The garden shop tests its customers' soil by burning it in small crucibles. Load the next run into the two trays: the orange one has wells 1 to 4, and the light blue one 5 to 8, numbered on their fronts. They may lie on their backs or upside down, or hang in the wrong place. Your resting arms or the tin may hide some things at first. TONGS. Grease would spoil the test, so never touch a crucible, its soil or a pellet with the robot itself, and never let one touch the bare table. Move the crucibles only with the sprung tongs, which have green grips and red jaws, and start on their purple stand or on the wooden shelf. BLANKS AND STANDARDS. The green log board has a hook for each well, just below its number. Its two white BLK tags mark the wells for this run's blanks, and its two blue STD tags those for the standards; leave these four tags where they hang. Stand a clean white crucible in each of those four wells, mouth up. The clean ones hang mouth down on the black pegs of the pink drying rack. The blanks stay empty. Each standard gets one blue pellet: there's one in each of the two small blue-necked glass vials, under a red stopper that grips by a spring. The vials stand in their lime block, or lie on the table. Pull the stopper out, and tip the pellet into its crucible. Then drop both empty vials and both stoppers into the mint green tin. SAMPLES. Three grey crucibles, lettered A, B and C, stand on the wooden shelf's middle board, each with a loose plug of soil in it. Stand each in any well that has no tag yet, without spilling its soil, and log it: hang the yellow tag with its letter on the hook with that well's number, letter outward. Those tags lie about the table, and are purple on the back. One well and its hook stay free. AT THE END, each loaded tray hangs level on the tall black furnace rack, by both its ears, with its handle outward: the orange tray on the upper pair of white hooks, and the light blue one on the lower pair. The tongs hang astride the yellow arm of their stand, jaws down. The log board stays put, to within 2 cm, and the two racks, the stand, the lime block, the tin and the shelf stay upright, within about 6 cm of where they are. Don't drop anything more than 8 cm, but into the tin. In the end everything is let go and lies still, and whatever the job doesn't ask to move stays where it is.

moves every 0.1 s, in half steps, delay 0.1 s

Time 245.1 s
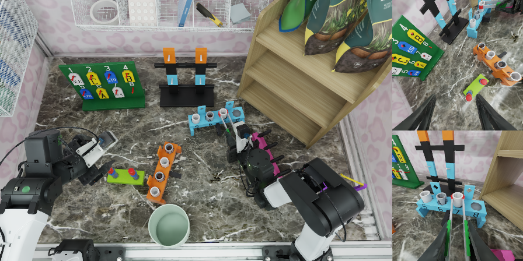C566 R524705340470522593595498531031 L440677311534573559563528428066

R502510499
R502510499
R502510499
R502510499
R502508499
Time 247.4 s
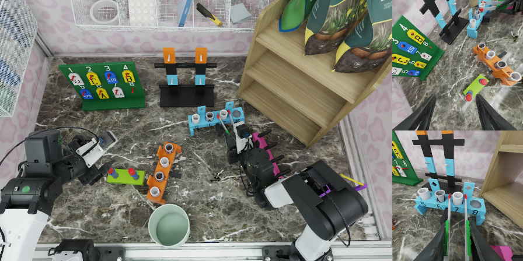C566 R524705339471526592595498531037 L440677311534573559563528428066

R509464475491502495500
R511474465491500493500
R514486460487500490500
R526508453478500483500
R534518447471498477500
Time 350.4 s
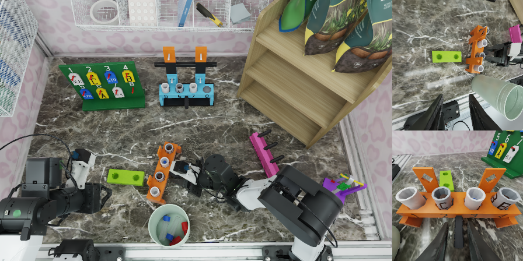C566 R479716300414542528530497595033 L440684286534588533594467490042

hold
R500502500500500500467
R500502500500500500467
R502502499500500500486
R502502499498500501489
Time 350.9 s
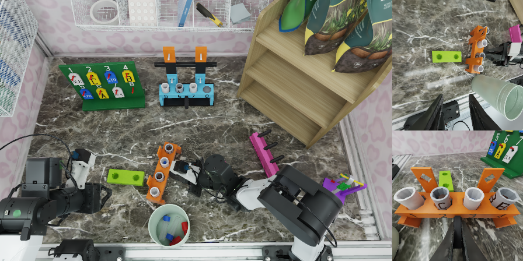C566 R479716300414542528530497595013 L440684286534588533594467490042

R502502499500500500489
R502502499500500500489
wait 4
R507488495495500493490
R511472491490500491490
R514452492489502489490
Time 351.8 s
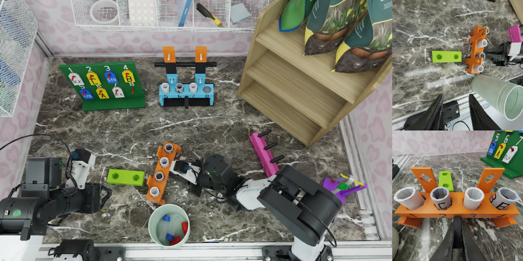C566 R479716300414543528530497595013 L440684286534588533594467490042

R512434497492504490490
R506428519495514493490
R505430537498524494490
R512442560494542490490
R521450576492556486490
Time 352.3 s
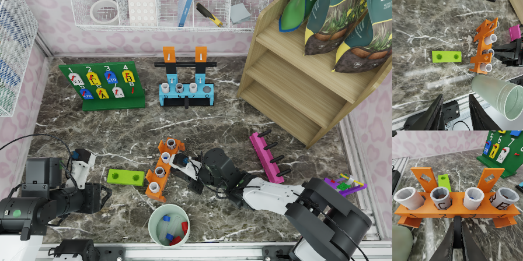C566 R481707301418548530534500594013 L440684286534588533594467490042

R529436590493570488490
R536418598495578489490
R541406589500576494490
R545400579503570497490
R546410574506568498490
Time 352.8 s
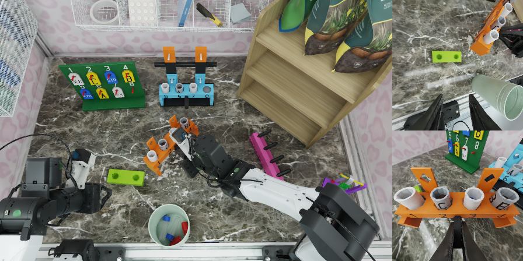C566 R483698318441557557569499572013 L440684286534588533594467490042

R545420572507566495490
R537422584509570496490
R533426595512572497490
R530432600514576497490
R534434598514578498490
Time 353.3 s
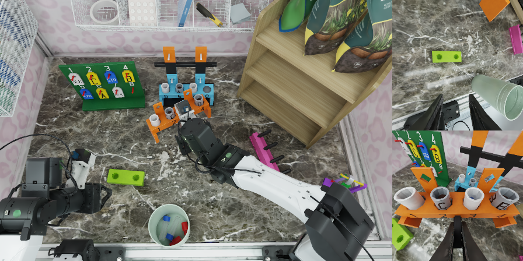C566 R486686334465555576590496544013 L440684286534588533594467490042

R531432585517572499490
R529430570520564501490
R527440556518550501490
R524452547516538502490
R516468550514524503490
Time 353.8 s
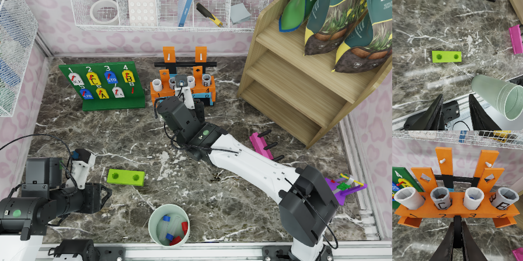C566 R486676353498548588600495505013 L440684286534588533594467490042

R508478555513516505490
R506496545510510504490
R510506539510510504490
R511494526510508504490
R509484518510508504490
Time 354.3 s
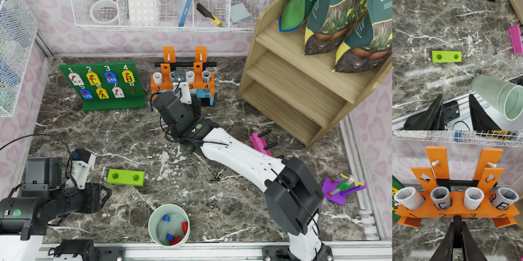C566 R485680360502546589600496500013 L440684286534588533594467490042

R514480512508506503490
R515482509507506501490
R516484508506506500490
R516484508506506500490
R515484509506506500490
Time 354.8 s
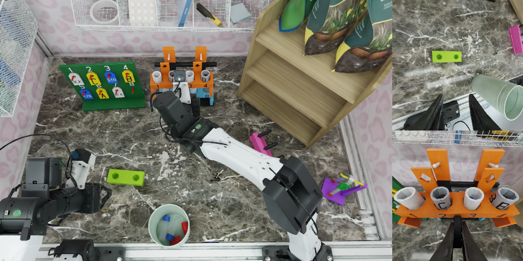C566 R485679361502544590600498499013 L440684286534588533594467490042

R514484507504506500490
R510486502
R504490500
R502490499
R499492498
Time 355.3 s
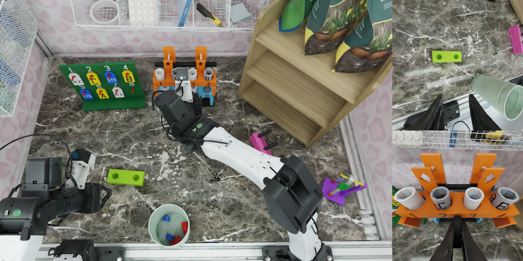C566 R487679362504542590600498496013 L440684286534588533594467490042

R499492498
R499492498
R499492498
R499492498
R499492498
R499492498
R499492498
R499492498
R499492498
R499494498
R498496501
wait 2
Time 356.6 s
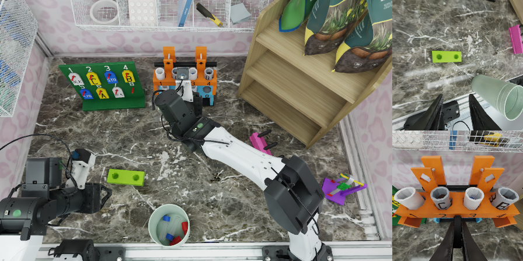C566 R487678362504542591600498496013 L440684286534588533594467490042

hold
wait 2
R500498504
R501500508
R502500510
R503502512
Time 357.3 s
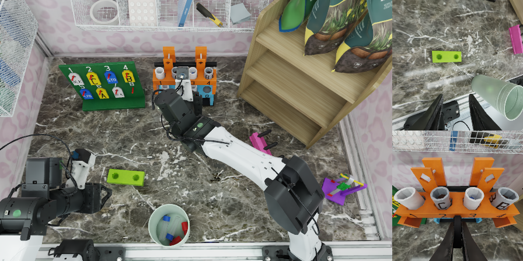C566 R487677362504542591600498496013 L440684286534588533594467490042

R505506511
R503510507
R500514504
R497514503
R497514503
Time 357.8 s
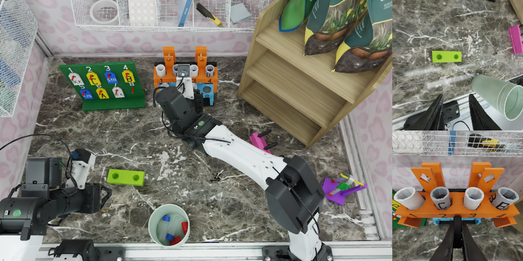C566 R488675363505541591600498496013 L440684286534588533594467490042

R497514503
R499512503
R499512503
R498512501
R498510501
R498510501
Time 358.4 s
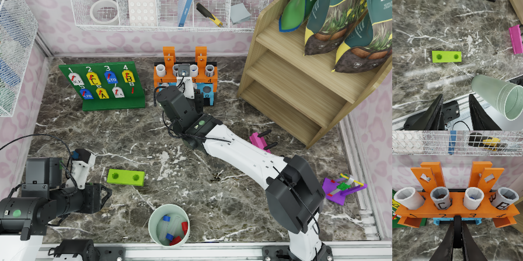C566 R488676363504542591600499496013 L440684286534588533594467490042

R498510501
R498510501
R498508501
hold
hold
hold
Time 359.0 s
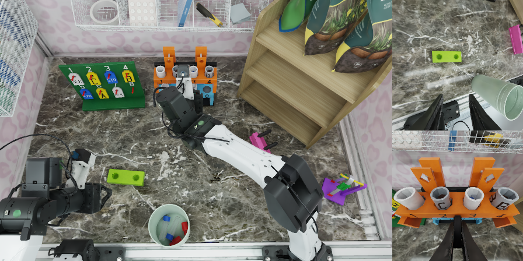C566 R487677364504542591600498497013 L440684286534588533594467490042

hold
hold
R499498498
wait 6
R501500502
R502500504
R500500506
R501502508
R500502511
R500504515
R501506517
R501506517
R501504513
R498502510
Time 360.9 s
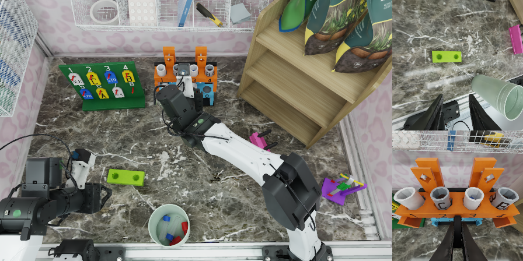C566 R488678365505542591600498496013 L440684286534588533594467490042

R498500505
R498500505
R498502505
R498502505
R498500505
R500500504
hold
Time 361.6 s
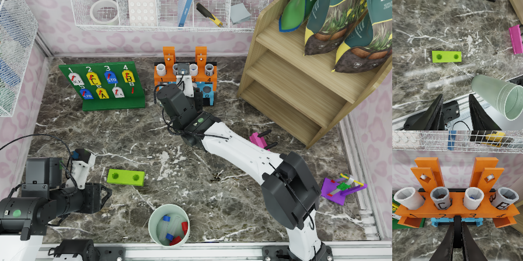C566 R487678366504542590600498496013 L440684286534588533594467490042

hold
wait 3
R499502503
R499502507
R499504513
R499504520
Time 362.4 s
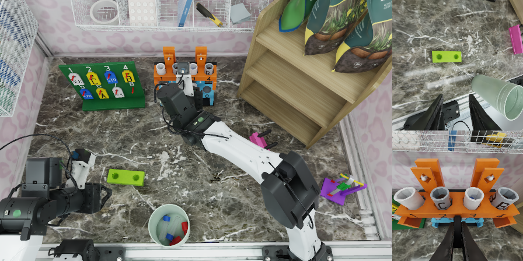C566 R487678367504542591600498497013 L440684286534588533594467490042

R500504522
R500506522499500498490
R499506513
R499506507
R500508500
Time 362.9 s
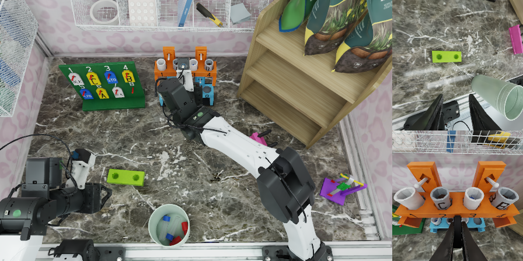C566 R487678371504542591600498496013 L440684286534588533594467490042

R500510500
R500510500499498498522
R500510500499498498522
R500510500499498498518
R503516497
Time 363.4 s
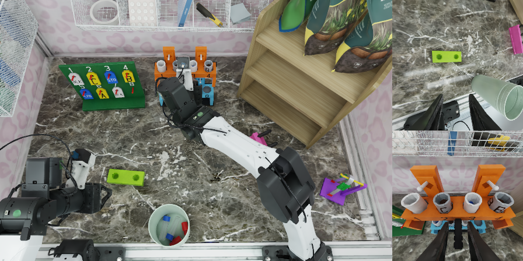C566 R487677372504540592600499496033 L440684286534588533594467490042

R503520497496500495500
R504522494494500496500
R504522494494500496500
R504520494494500496500
R504520494494500496500
R505518496496500495500
R503514497
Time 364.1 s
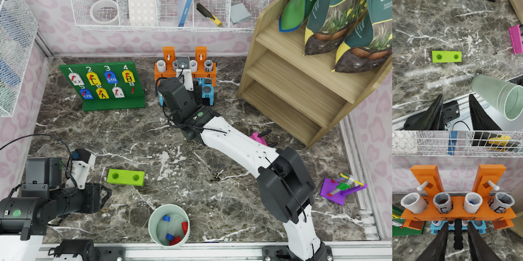C566 R487678371504541591600499497033 L440684286534588533594467490042

R501510497
hold
hold
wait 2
R502494484500502500500
R505492470499504498500
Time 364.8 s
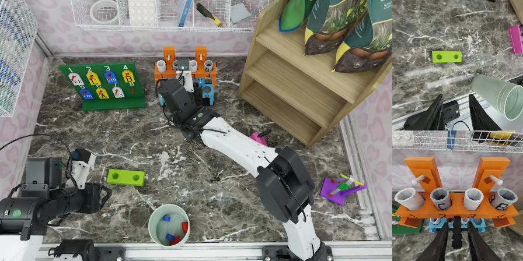C566 R487680371504542591600497497033 L440684286534588533594467490042

R513480443498506496500
R517456421501508497500
R511430416505506502500
R505408424509504507500
R522412450511506511500
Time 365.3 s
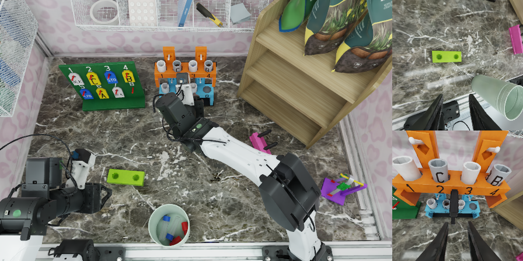C566 R489685361508547588599489497033 L440684286534588533594467490042

R545430466506508508500
R579442465500510506500
R600444459499510507500
R628442454497512508500
R639440453496512510500
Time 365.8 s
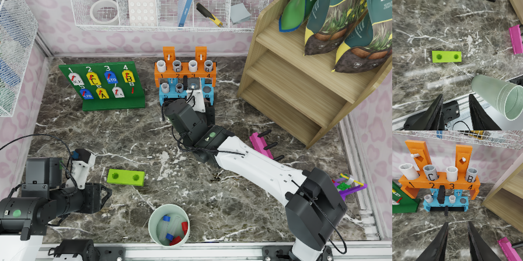C566 R500677351510548587599490494033 L440684286534588533594467490042

R640446457494514511500
R641456459491516510500
R641466459491516510500
R641474459489518509500
R638478452489518509500
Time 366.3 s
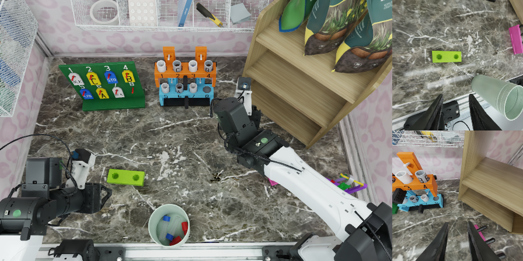C566 R527671346518552584598493484033 L440684286534588533594467490042

R632478448489518509500
R625486435489518509500
R620492429489518511500
R610498420489516511500
R604502416489516511500
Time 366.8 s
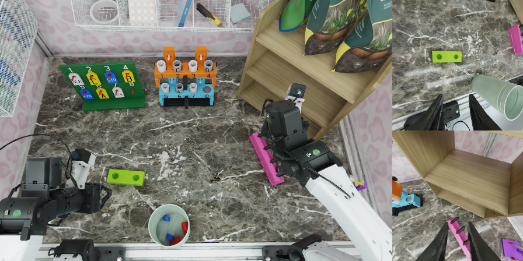C566 R558668336529560575594496467033 L440684286534588533594467490042

R591506411489516511500
R584512409489516511500
R572516407491516510500
R566518408491516510500
R550514421495514509500
